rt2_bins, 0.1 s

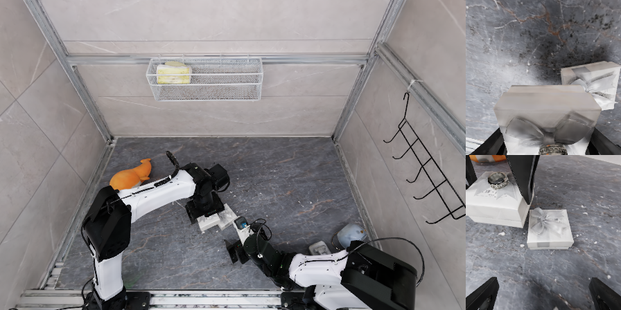R 203 -73 67, 70 49 -51, 58 -82 1, 94. L 261 39 94, 1 -1 -100, 44 -90 2, 73. Camera -129 -57 880, 65 0 -76, 0 -100 0

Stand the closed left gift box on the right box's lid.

0 128 128 128 128 128 128 0 133 122 128 128 128 132 65
